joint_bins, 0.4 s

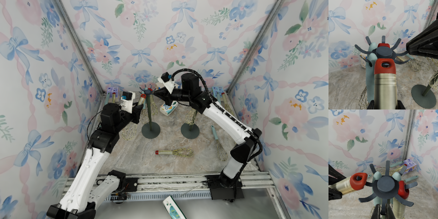R joints 40 101 108 -24 -28 -6, 350 87 410, 35 90 -26, 93 -38 -4, 6. L joints -17 52 62 -23 12 -3, 296 172 381, 83 -50 -24, -49 -87 10, 26. Camera -130 79 913, 60 -5 -80, -4 -100 3

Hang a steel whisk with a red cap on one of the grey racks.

128 128 128 128 128 128 0 136 119 65 231 143 122 0
